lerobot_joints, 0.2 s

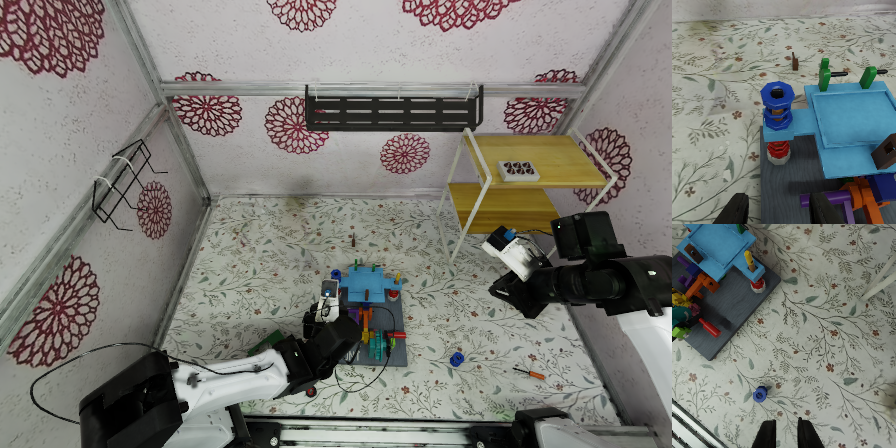R joints 6 65 81 -79 -17 -28, 227 -230 285, 41 32 -86, 62 -78 0, 15. L joints -59 75 29 5 -45 -31, 264 97 132, 88 -11 -45, -12 -99 0, 33. Camera -74 76 833, 65 2 -76, 2 -100 -1
{"right_j1.pos": 6.0, "right_j2.pos": 64.8, "right_j3.pos": 80.6, "right_j4.pos": -79.3, "right_j5.pos": -17.2, "right_j6.pos": -28.3, "right_grip.pos": 17, "left_j1.pos": -58.6, "left_j2.pos": 74.9, "left_j3.pos": 29.2, "left_j4.pos": 5.3, "left_j5.pos": -44.5, "left_j6.pos": -30.8, "left_grip.pos": 36}

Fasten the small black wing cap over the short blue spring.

{"right_j1.pos": 6.0, "right_j2.pos": 64.8, "right_j3.pos": 80.6, "right_j4.pos": -79.3, "right_j5.pos": -17.2, "right_j6.pos": -28.3, "right_grip.pos": 16, "left_j1.pos": -60.7, "left_j2.pos": 69.7, "left_j3.pos": 28.9, "left_j4.pos": -13.5, "left_j5.pos": -37.8, "left_j6.pos": -36.7, "left_grip.pos": 51}
